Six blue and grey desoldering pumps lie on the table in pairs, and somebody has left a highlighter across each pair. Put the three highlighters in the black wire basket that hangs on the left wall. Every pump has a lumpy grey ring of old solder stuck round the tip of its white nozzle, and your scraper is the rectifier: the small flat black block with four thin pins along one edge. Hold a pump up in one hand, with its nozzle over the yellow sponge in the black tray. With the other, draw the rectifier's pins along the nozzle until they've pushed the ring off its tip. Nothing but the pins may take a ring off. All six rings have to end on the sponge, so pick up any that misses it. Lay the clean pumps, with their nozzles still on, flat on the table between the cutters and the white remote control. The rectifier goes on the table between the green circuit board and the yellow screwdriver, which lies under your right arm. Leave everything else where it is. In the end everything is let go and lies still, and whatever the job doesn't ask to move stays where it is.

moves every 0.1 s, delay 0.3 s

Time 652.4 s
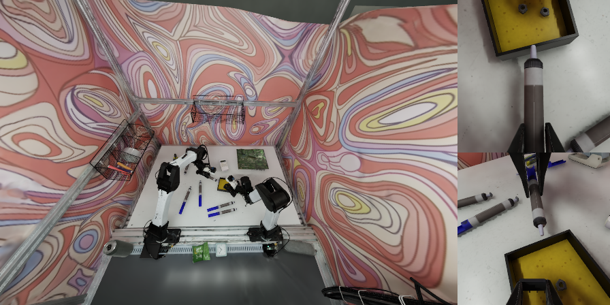C549 R500717356419542542550510586024 L469718373540589480460497408019

L500497500
hold
hold
hold
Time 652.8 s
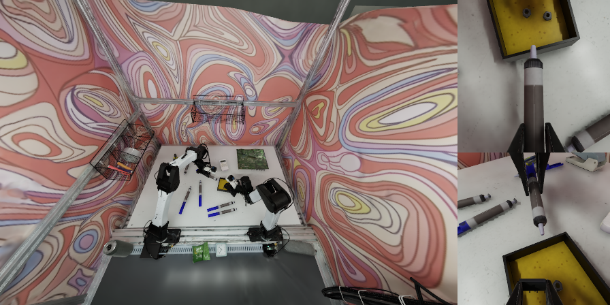C549 R500716357420542543551508586024 L470716374540590482460499408019

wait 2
R501494502502500501490 L495491502
R502488504504499502490 L490482505
R504482506506498504490 L480481516501486498490
R505479507506497505490 L471486524501472497490
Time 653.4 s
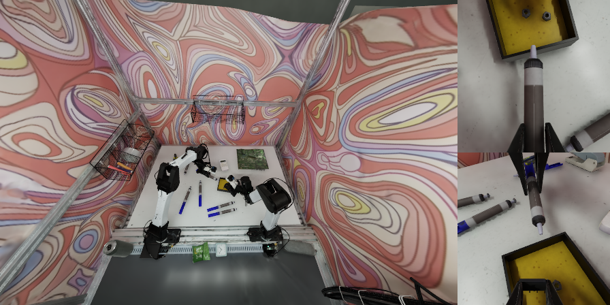C549 R500716357420542544551507586024 L470715373539590481461498408019

R503480506506496505490 L461496533500454496490
R500480505506495505490 L461502542502443495490
R497483503506495504490 L465505549504436493490
R496484504505496503490 L466506556506433493490
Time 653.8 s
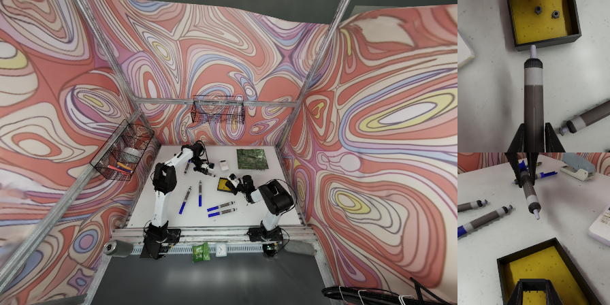C549 R503712359420537546551504586024 L462709378543590491481499402018

R496486504505497503490 L465504562507431494490
R496487504504497503490 L463502565509430494490
R496490504503498502490 L459501565509428494490
R496490504503498502490 L455499564510427495490
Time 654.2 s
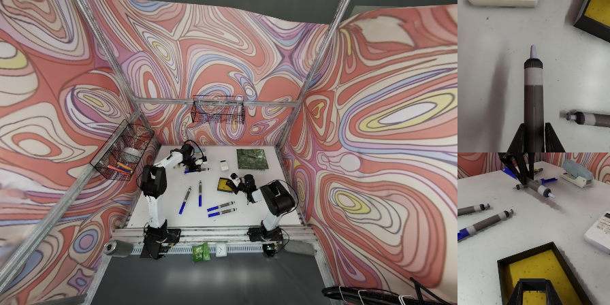C549 R504710359418535545550503587024 L450712387541589517542498409018

R496490504503498502490 L457501559510433495490
R496491504503498502490 L459507554510439496490
R496492504503498502490 L469522541508456497490
R497494503502499502490 L477536532507470499490
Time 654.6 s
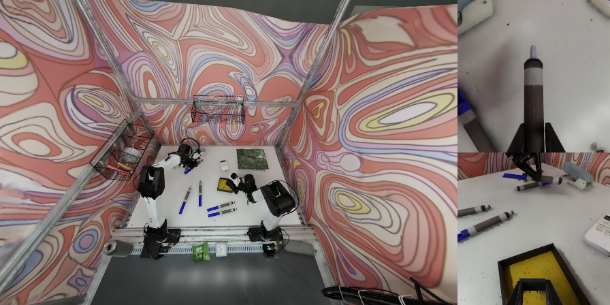C549 R503709359418534545549503587024 L438712403519588544592499461018

R499496502 L485539523506483500490
L489536517506490501490
L492529514505494501490
L493523514505496501490
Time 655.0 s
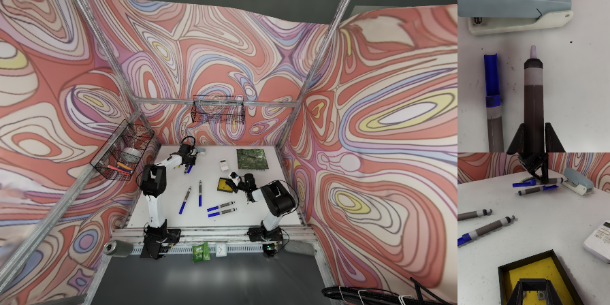C549 R503707360416532545548502588024 L434718409508586550599498487018

L493519514505497501490
L493519512504497502490
L493518510504497502490
R500502500 L492518508503497502490
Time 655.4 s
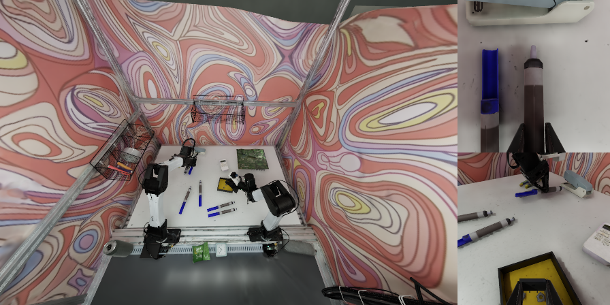C549 R503707360416531545547501588024 L433722410507586551599498490018

R500502500 L492517508503497502490
R500502500 L493516508503497502490
R500502500 L493515509503497502490
R500502500 L493514507502498502490
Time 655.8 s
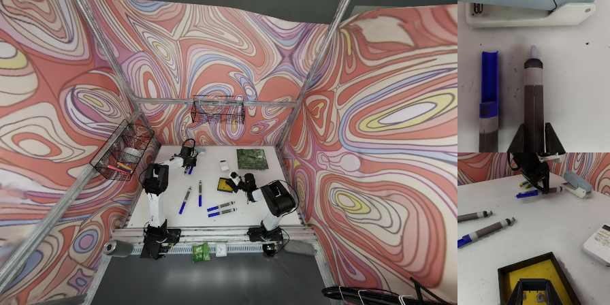C549 R503707360416531545548501588024 L433723410507585551599497490018

L495507507503499501490
L498500506503499500490
L499499503
L501499502
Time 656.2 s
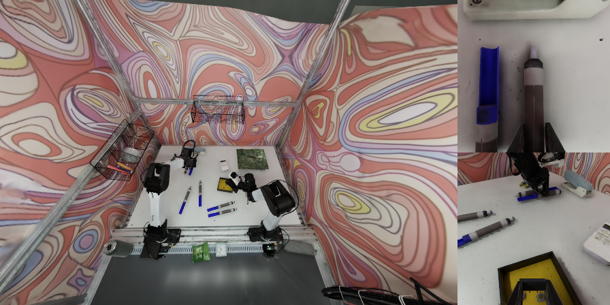C549 R503707360416531545548502588024 L432727411505585553600499492019

hold
hold
hold
L501499500500501500514
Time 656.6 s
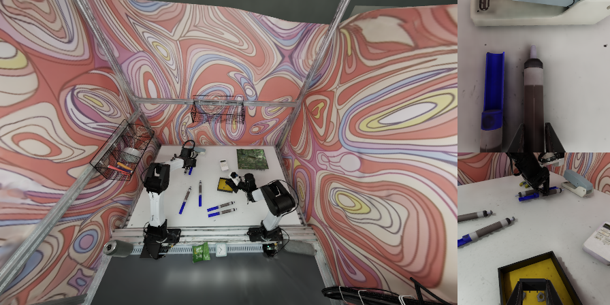C549 R503707360416531545548502588024 L431727412504584554600499493019

L501499500500501500514
L501499500500501500512
hold
L501490499
L501481499
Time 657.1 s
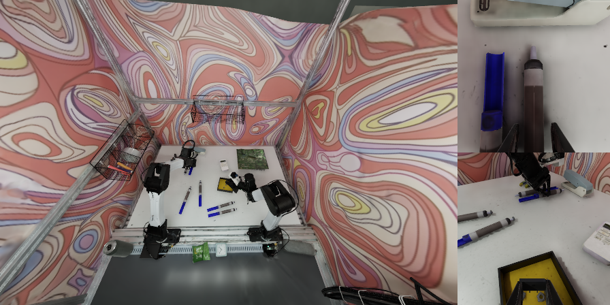C549 R503707360416531545548502588024 L431727412504584554600499493031

L502469497
L503457496
L507449486
L510444478502499500500
L517457458502496500509
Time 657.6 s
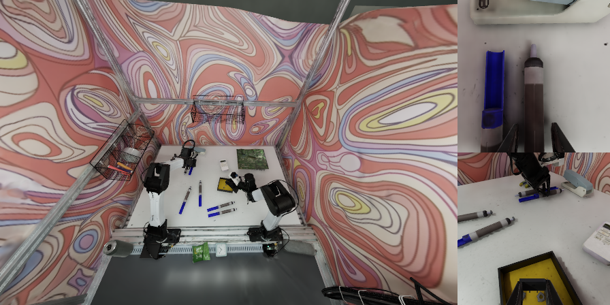C549 R503707360416531545548502588024 L431725411504585552600500493031

L524477439500494500509
L526495425498492500505
L526498427500490500500
L523494433503487500500
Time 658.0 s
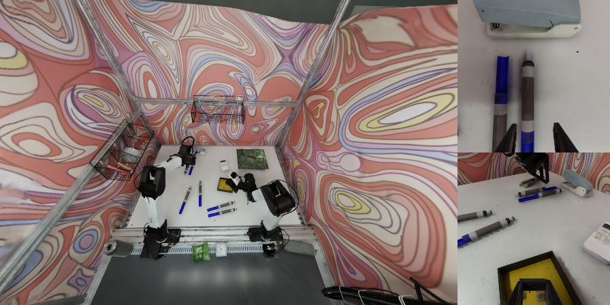C549 R503707360416532545548502588024 L436713402504584554600500494039

L522491436505486499500
L521491437506485499500
L519494435505484499500
L514496442504485500500
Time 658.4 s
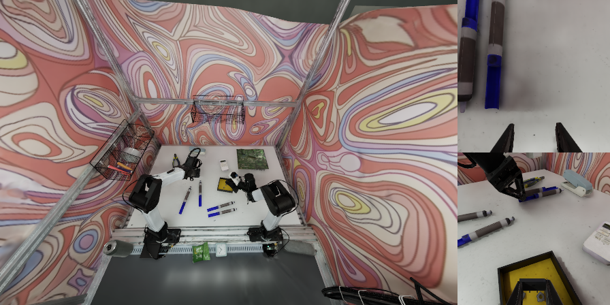C549 R503707360416532545548502588024 L446716376500586550600501499039

L508498448502485501500
L498499463501486502500
L493499472501488502500
L488498483501491503500
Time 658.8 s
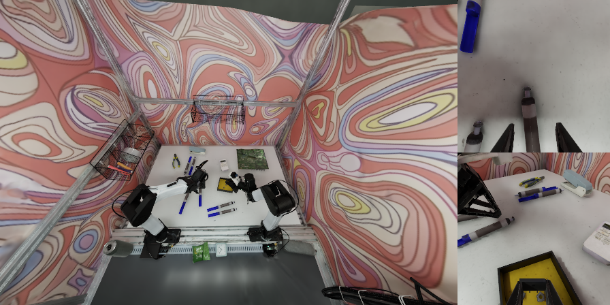C549 R503707360416532545548502588024 L457715358498584553600499506039

L487497489501493503500
L488496493501496503500
L488497493500497504500
L489497493500498504500
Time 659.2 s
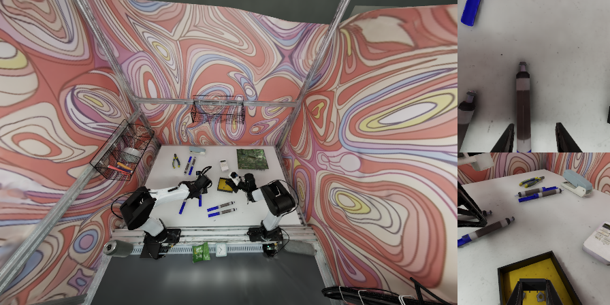C549 R503707360416532545548502588024 L458716352494584554599498514039

L489497493500498504500
L491498494500499503500
L494499496
L497501498
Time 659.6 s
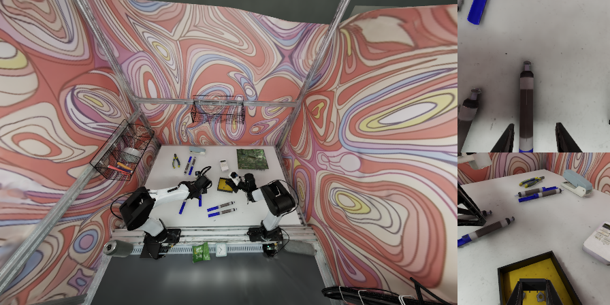C549 R503707360416532545548502588024 L457715352492584554599499516039

hold
hold
hold
L501509501
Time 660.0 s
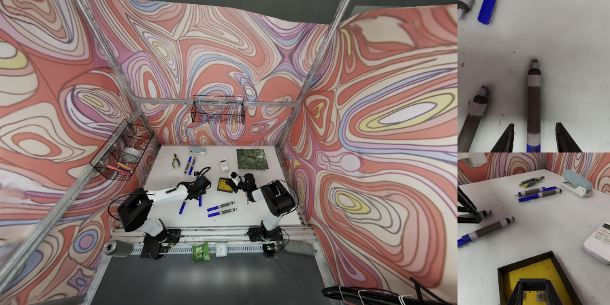C549 R503707360416532545548502588024 L455715351490584554599501516039

L501518501
L501526501
L503531503500501500500
L505527504
L506520506502501498500
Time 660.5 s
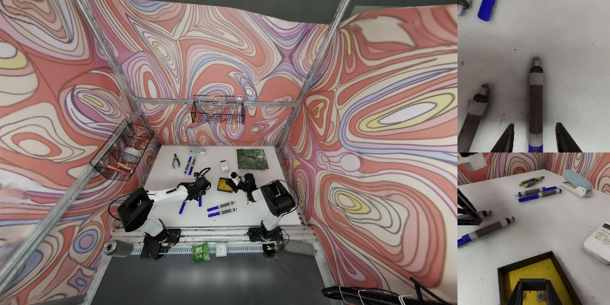C549 R503707360416532545548502588024 L454720349489584553599502516039

L507513507502501497500
L506509506502501498500
L505507505
L504506503
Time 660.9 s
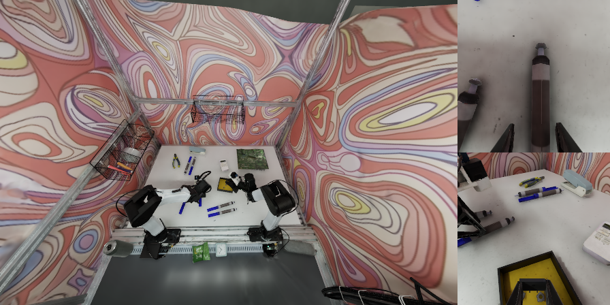C549 R503707360416532545548502588024 L454726349489584553599502516039

L503505503
L502505502
L502505502
L502505502
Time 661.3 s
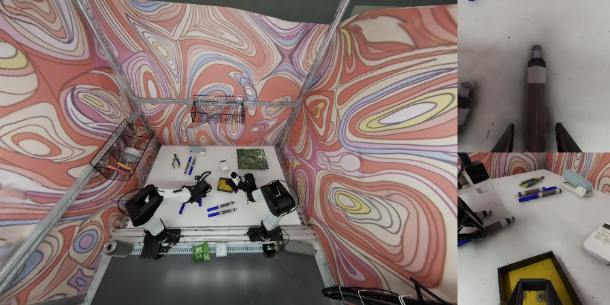C549 R503707360416532545548502588024 L455726350490584554599501517039

L501504501
L501502501
L501500501500501500461
L500501500500501500461
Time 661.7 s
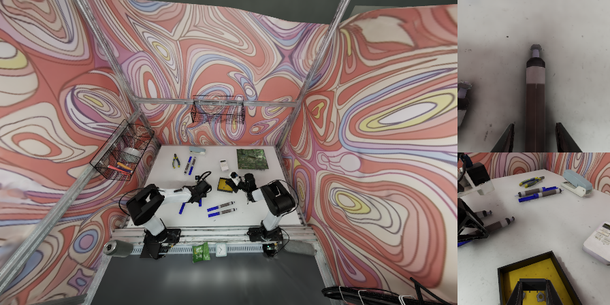C549 R503707360416532545548502588024 L455727351490584554599501516039

L500501500500500500482
L500501500500500500483
L500501499499500500483
hold
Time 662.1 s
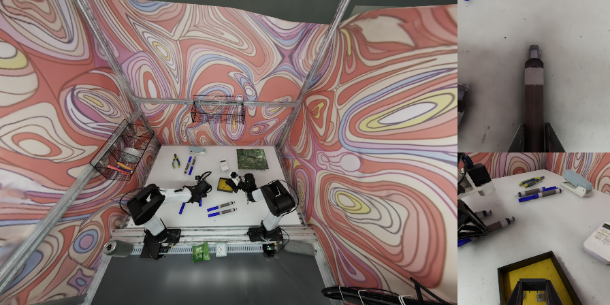C549 R503707360416532545548502588024 L455727351491583554599501515018

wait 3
L500485499
L500470500
L503460503500508500490
L509452508501517498490
L516460514501533497490
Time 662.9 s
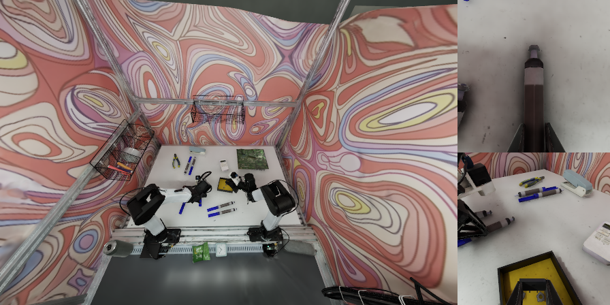C549 R503707360416532545548502588024 L455726350489584553599503515018

L520471518500545498490
L526479521501555498490
L534480522502561497490
L540478523504565495490
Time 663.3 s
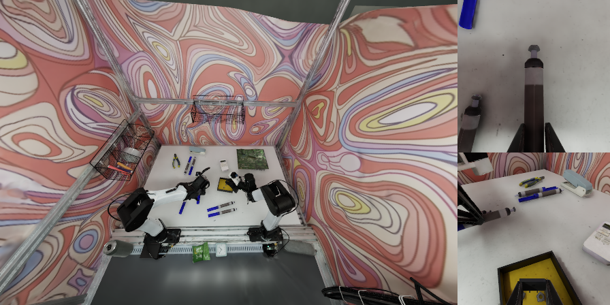C549 R503707360416532545548502588024 L456717353501585552600503494018

L543477525505567493490
L542481523505568492490
L540485519504568492490
L538489514503568493490
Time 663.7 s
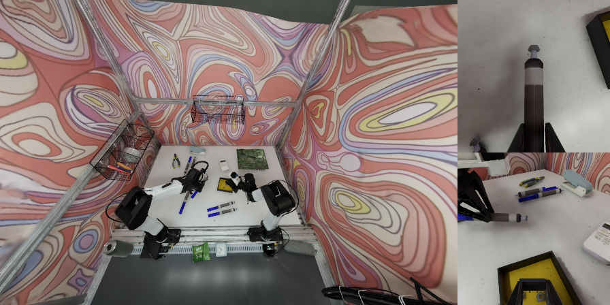C549 R503707360416532545548502588024 L462716361530588538578500438018

L535491510503568492490
L532494506501567492490
L528496502500566492490
R495500503 L523496497498559493490
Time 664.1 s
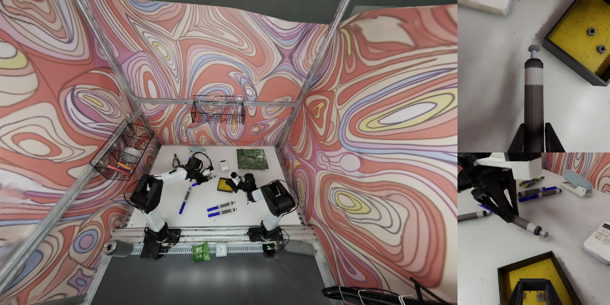C549 R503707360416532545548502588024 L469717369546587516536499407018

R489501506 L517495491497552493490
R483501510 L510492484495539494490
R479501510 L506492481494529495490
R481500509 L503491478493518495490
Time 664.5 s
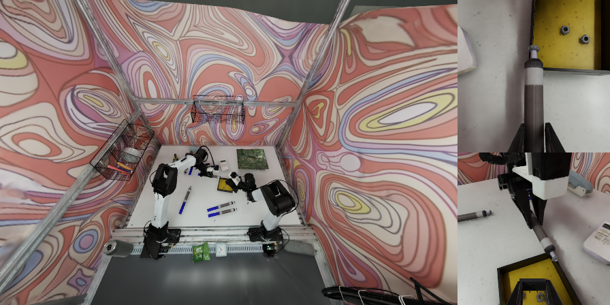C549 R501708362417532545548502588024 L477719377549586488474502403018

R484500509 L502491481493510496490
R489499507 L502491484493505496490
R492499505 L503491488494503496490
R495499502 L504491490495502496490
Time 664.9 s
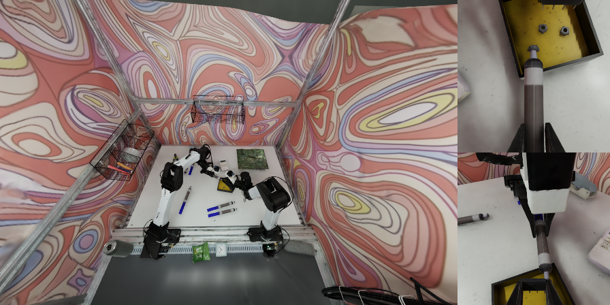C549 R496708364416532544547501588024 L477720376547586479458501409018

R497499501 L505491490495501496490
R497499500 L505491493496500496490
R497499500 L505492496497500496490
R497499500 L505494498499500497490
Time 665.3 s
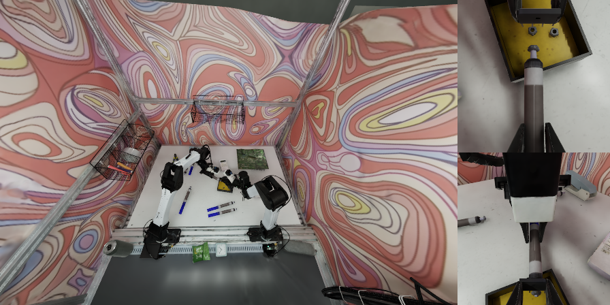C549 R495708365417532545548501588024 L476719374546585476455498411018

R498499500 L503497499
hold
hold
hold
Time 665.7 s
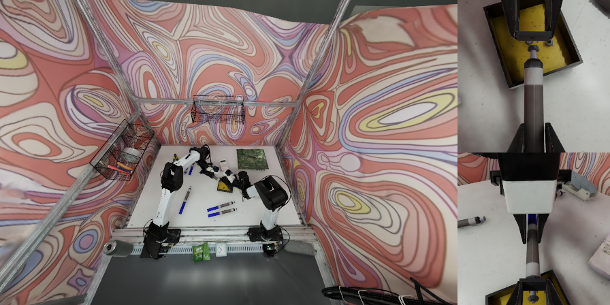C549 R494708365417532545548501588024 L477717373549583474455498411018

hold
R499503500
R498506501
R498508501
R499508501
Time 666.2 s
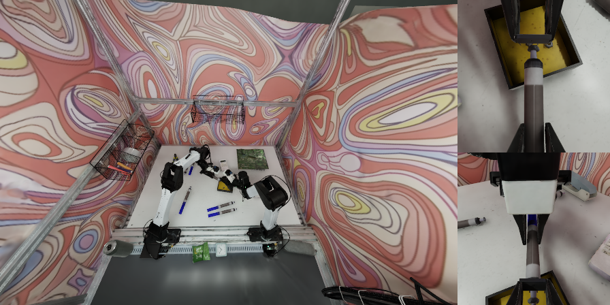C549 R494708365417532545548502588024 L477717373549583473455498411018

R500505501
R500504501
R500503500
R501502500
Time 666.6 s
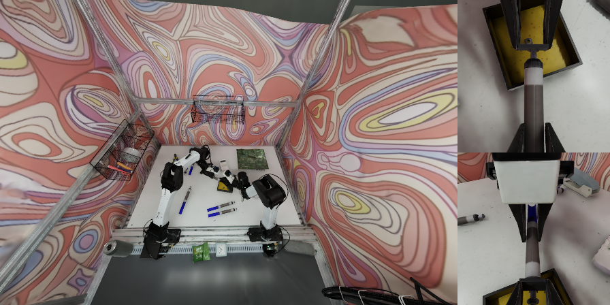C549 R494711366417532545548502588024 L478718372549583473455498411018

hold
L499498501
R501502499
R501502499 L499498501
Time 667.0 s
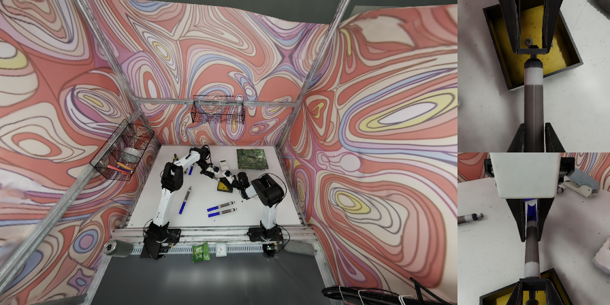C549 R493712366417532545548501588024 L478718372549583473455498411018

R501502499
R501502498
R501502498
R501502498
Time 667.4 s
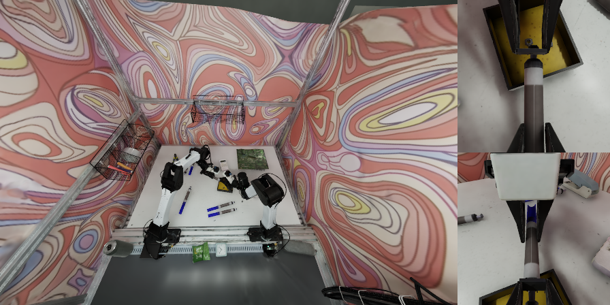C549 R493712366417531545548501588024 L478718372549583473455498411018

R501502498
R501502498
R501502498
R501502498
R501501499
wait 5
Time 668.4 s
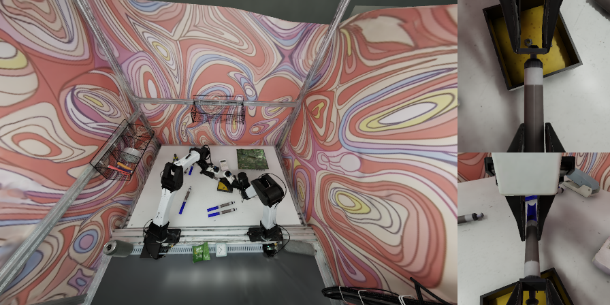C549 R493712366417532545548501588024 L478717372549583473455498411018

R502501499 L498500501
R503502498499500499490 L497499502501499501490
R505503497498500499490 L495499504501499502490
R505502497498500498490 L495498504502499503490
R506502497498500498490 L494497505502499503490
R507504496497501498490 L492498506502498503490
R509506495496501497490 L490498508503498504490
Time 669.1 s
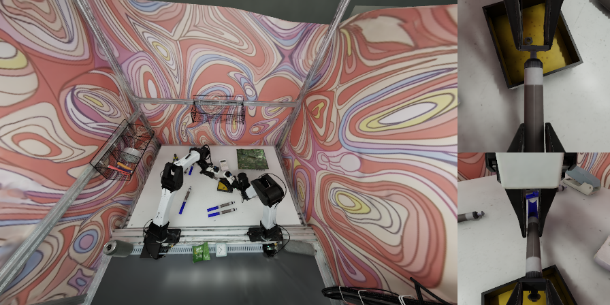C549 R494713365417532545548502588024 L477717373548584474455498411018

R510508494495501497490 L488499509503497505490
R511509494494501497490 L485498511504497505490
R512511494494501496490 L483499513505496506490
R513512493493502496490 L480499515505496507490
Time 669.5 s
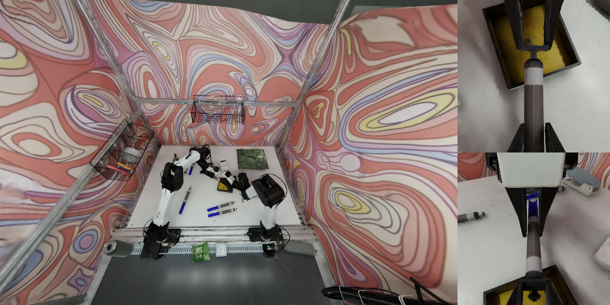C549 R494712365417532545548502588024 L478717372548584473455497411018

R515514492492502495490 L478499517506495508490
R516516492492502495490 L476498518506495508490
R517518492491502495490 L474500520507495509490
R516519492491502495490 L473500521507495509490
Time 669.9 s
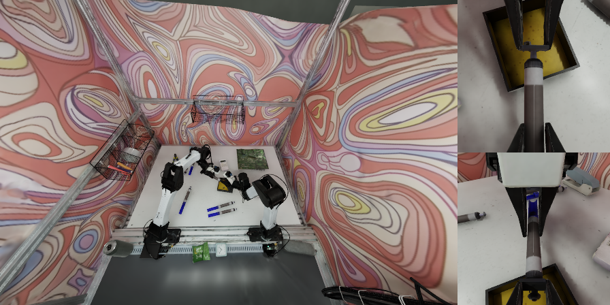C549 R495711364417532545548502588024 L478716372548584473455497411019

R508508494495500497490 L484497513505497505490
R503501496 L493496506504498503490
R502498497 L498496502502499502490
R502497498 L499496502
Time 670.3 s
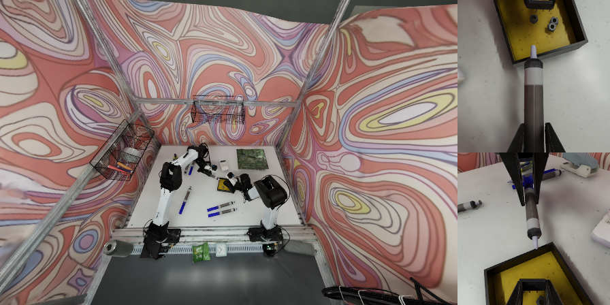C549 R499717362420540544551508585024 L470717377542589480460498409019

R501496499 L500498501
R501496499 L500498501
R501496499 L500498501
R501496499 L500497501
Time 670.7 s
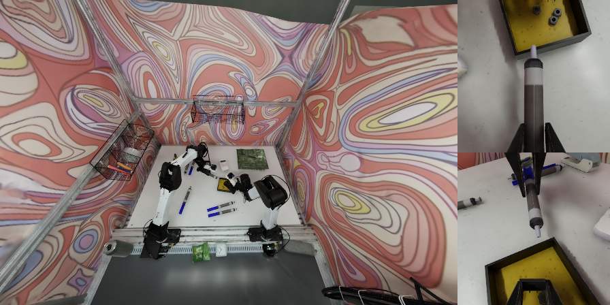C549 R500717362420541544551509585024 L470716378541589480460498408019

R500498499 L501497501
L501497501
L501498500
hold
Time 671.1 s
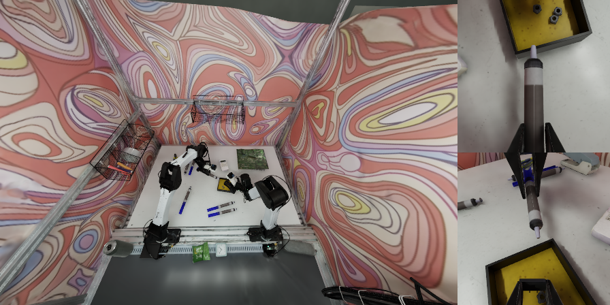C549 R500716362420540544551508586024 L469716378540589481460498408019

hold
hold
hold
hold
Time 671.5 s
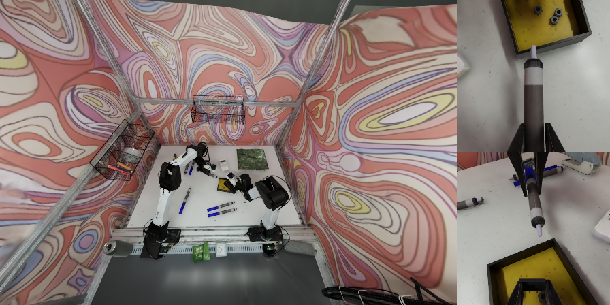C549 R500716361420541543550508586024 L469715378541589482461499408019

R505494502502500501490 L495492503
R510488505504500501490 L490483506
R515481507506499503490 L482482515501486499490
R516478507507498503490 L475489520500471498490
R514481504506496503490 L468501526498454497490
R511485502505496502490 L469503538501442495490
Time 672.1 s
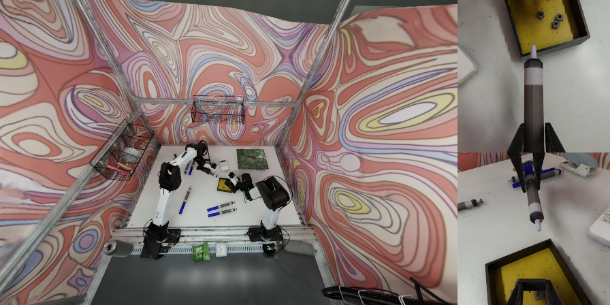C549 R503713363419538545551506586024 L470710380542590485462502408019

R506490500503496502490 L473503548504435494490
R503492500502497501490 L475503554506432494490
R500495500501497501490 L474502559507430494490
R500496501 L471502561508428494490
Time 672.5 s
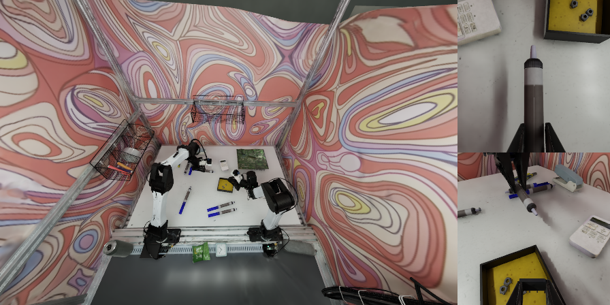C549 R508708365418533546550502587024 L459711384545589502510498401019

R499497502 L467500561508427494490
R499497502 L464499560509426494490
R499497503 L466501555510432495490
R499497503 L468507549509438496490
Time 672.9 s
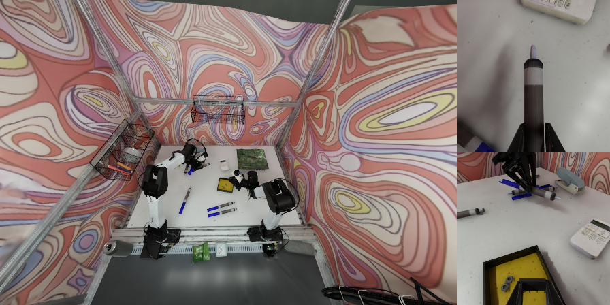C549 R508707365417532545548503588024 L452714396534589531569499428019

R499497503 L476523536507456497490
R499497503 L484538527506471498490
R500497503 L490541520505483500490
R500499502 L493539514504490501490
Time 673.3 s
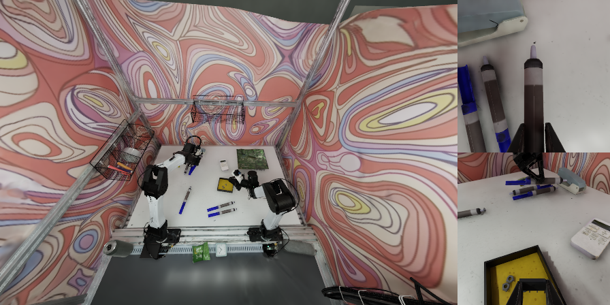C549 R508707364416532544547503588024 L443713407512586549598499478019

L495530513504494501490
L496524512504496501490
L496520511504497501490
L496520510503497502490
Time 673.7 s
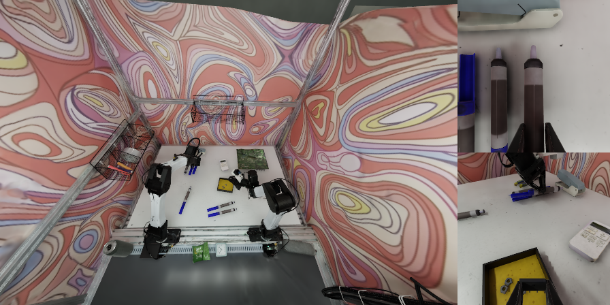C549 R508707365416532544547502588024 L442721410507586551600498490019

L496520508503498502490
L495520508502498502490
L496519507502498502490
L496518507502498503490
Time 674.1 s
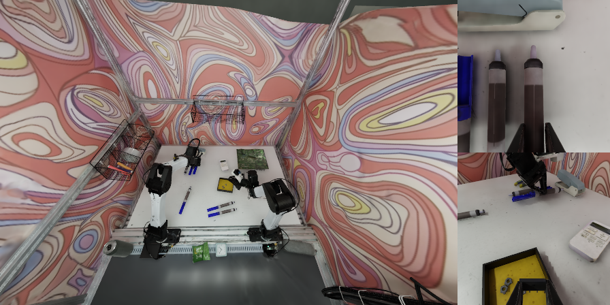C549 R508707365416532544547502588024 L442722410507585552600497491019

L496517507502498503490
L496517507502498503490
L496516506
L497509504
